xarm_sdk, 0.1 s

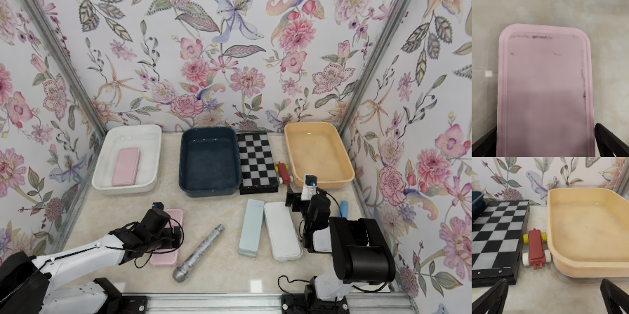R 372 -314 99, 96 -1 -28, 0 -100 1, 94. L 221 175 29, 48 -14 -87, -1 -99 16, 92. Camera -138 -58 888, 64 -1 -77, -1 -100 1
right.set_servo_cartesian([371.5, -314.3, 98.8, 177.5, -73.8, 2.1])
right.set_gripper_position(850)
left.set_servo_cartesian([221.2, 175.2, 28.5, 169.7, -28.2, 4.5])
left.set_gripper_position(838)

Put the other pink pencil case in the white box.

right.set_servo_cartesian([371.6, -314.3, 98.9, 177.5, -73.8, 2.1])
left.set_servo_cartesian([225.9, 174.5, 23.6, 176.0, -29.0, 2.2])
left.set_gripper_position(850)
